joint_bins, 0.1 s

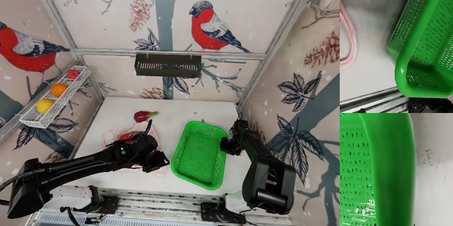R joints -13 89 58 -49 -9 7, 294 -351 77, 18 10 -98, -32 -93 -16, 20. L joints -56 78 55 -31 13 -73, 166 -11 150, 13 -59 -80, 17 -78 60, 56. Camera -55 -59 814, 64 4 -77, 6 -100 0

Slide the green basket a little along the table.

128 128 128 128 128 128 50 128 128 128 128 128 128 158
